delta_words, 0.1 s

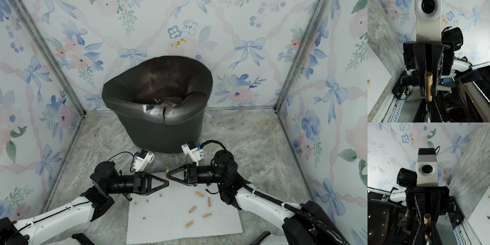R -72 627 318, -100 1 0, 1 95 30, 6. L -90 635 293, 100 0 0, 0 -95 -30, 6. Camera 876, -3 75 66, 100 4 0

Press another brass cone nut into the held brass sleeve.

R up 3 away 3 cw 1 close 6 L right 0 close 4
